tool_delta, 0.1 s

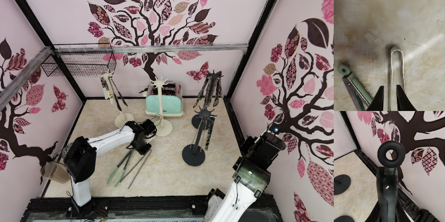R 366 554 288, 58 48 65, 75 0 -67, 18. L -150 823 377, 2 100 2, 79 0 -61, 19. Camera 883, -1 77 64, 100 2 0

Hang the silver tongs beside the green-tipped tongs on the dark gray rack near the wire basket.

R500500500500500500482 L493499502500497500501
